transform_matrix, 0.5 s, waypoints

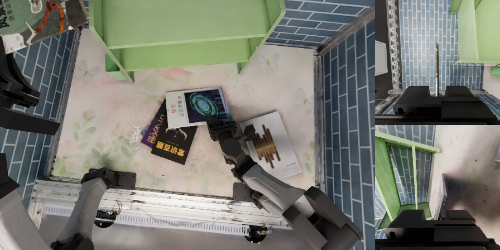R 281 -65 73, 89 30 -34, -30 -19 -94, 12. L 305 360 467, 96 -26 -1, -2 -1 -100, 6. Camera 144 1 756, 15 1 -99, 9 -100 0
right matrix: 0.348 -0.298 0.889 0.281 -0.934 -0.188 0.302 -0.065 0.077 -0.936 -0.344 0.073; gripper: 0.012
left matrix: -0.264 -0.018 0.964 0.305 -0.964 -0.013 -0.265 0.360 0.017 -1.000 -0.014 0.467; gripper: 0.006

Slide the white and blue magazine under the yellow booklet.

right matrix: 0.302 -0.108 0.947 0.268 -0.953 -0.041 0.299 -0.066 0.006 -0.993 -0.115 0.141; gripper: 0.000
left matrix: -0.264 -0.020 0.964 0.305 -0.964 -0.013 -0.265 0.360 0.018 -1.000 -0.016 0.466; gripper: 0.000
